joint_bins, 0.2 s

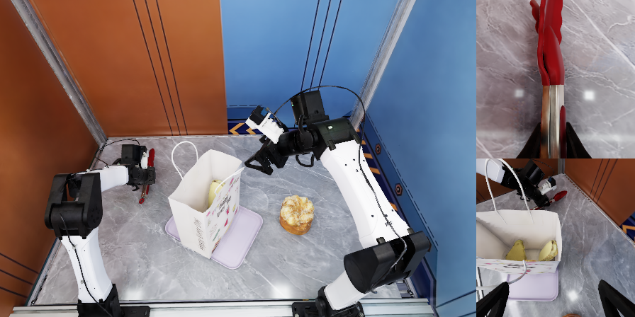R joints 16 89 103 -64 -35 -33, 334 -111 347, 36 69 -62, 88 -47 -1, 94. L joints 0 119 75 -12 -1 -1, 501 307 28, 56 1 -83, 3 -100 0, 20. Camera -141 -59 863, 66 0 -75, -2 -100 -1

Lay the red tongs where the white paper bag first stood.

128 128 128 128 128 128 254 128 128 128 128 128 128 164
